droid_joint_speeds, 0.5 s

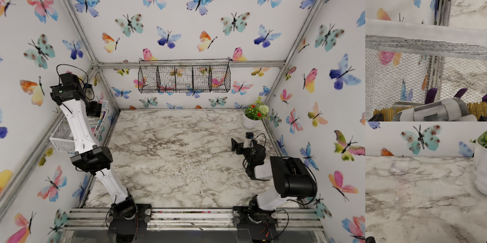R joints -2 91 16 60 -10 -1, 372 -291 108, 96 13 -24, 13 -99 -3, 93. L joints 28 112 146 -92 -5 24, 360 507 347, 42 32 -85, 14 -95 -29, 80. Camera -148 28 881, 65 3 -76, 3 -100 -2

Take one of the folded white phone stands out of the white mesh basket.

[0.00, 0.00, 0.00, 0.00, 0.00, 0.00, 0.00, 0.01, 0.02, 0.04, -0.02, 0.00, 0.00, 0.58]
